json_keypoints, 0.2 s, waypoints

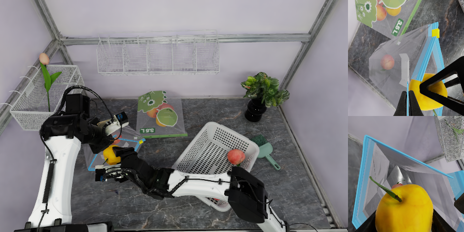R 255 278 198, 63 72 -29, 55 -15 82, 67. L 291 289 268, 44 -21 -87, -81 -52 -29, 1. Camera -113 62 872, 64 -1 -77, -1 -100 0
{"right": {"points": [179.0, 192.0, 232.8, 230.6, 284.9, 162.0, 278.7, 271.8, 233.4]}, "left": {"points": [237.4, 313.6, 373.0, 282.0, 283.3, 265.3, 299.1, 294.3, 271.3]}}

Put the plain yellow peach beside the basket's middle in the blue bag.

{"right": {"points": [191.4, 200.4, 209.0, 242.1, 287.8, 134.8, 285.8, 281.1, 192.2]}, "left": {"points": [237.1, 313.2, 372.3, 283.0, 283.3, 265.1, 299.1, 293.7, 271.0]}}
